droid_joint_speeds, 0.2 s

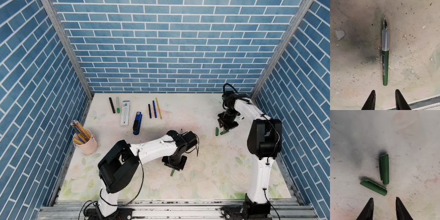R joints 3 126 107 -70 0 70, 428 -284 61, 0 0 -100, -92 -39 0, 30. L joints -54 110 81 -61 1 -31, 206 14 61, -1 -1 -100, -40 -91 2, 27. Camera -120 73 888, 64 -2 -77, -1 -100 1

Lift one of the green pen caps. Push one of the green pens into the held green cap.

[-0.05, 0.06, -0.06, 0.11, 0.00, -0.10, 0.67, 0.03, 0.12, 0.05, 0.09, -0.01, 0.04, 0.70]
